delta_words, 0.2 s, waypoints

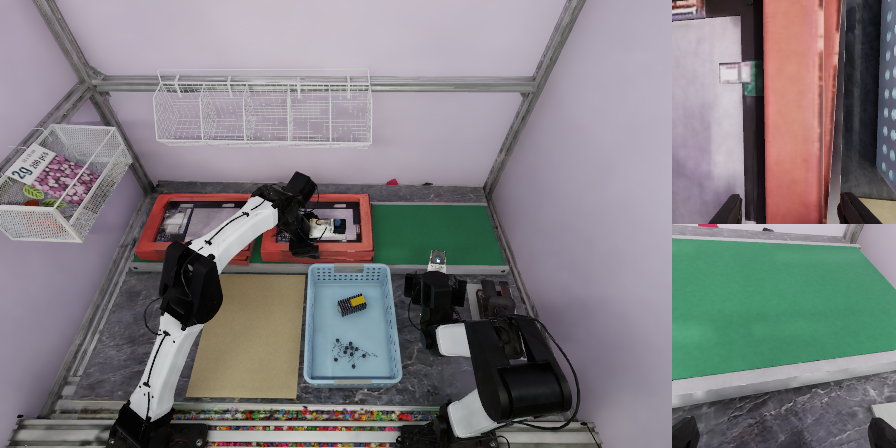R 266 806 474, 27 45 85, 96 -15 -23, 93. L -49 785 558, 37 92 14, 0 15 -99, 57. Camera 873, 1 78 63, 100 -1 0

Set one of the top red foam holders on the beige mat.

L right 1 down 5 away 1 ccw 1 tipleft 1 close 1
